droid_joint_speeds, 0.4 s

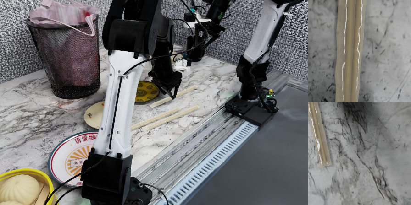R joints -23 80 63 -74 -26 -91, 230 -324 149, 16 40 -90, 93 -37 0, 33. L joints -61 128 98 -49 10 32, 204 -117 35, -5 -24 -97, -100 9 3, 38. Camera -282 464 516, 57 -60 -57, -72 -69 0

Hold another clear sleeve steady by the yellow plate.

[0.00, 0.00, 0.00, 0.00, 0.00, 0.00, 0.64, -0.04, 0.09, -0.04, 0.15, 0.00, 0.02, 0.60]
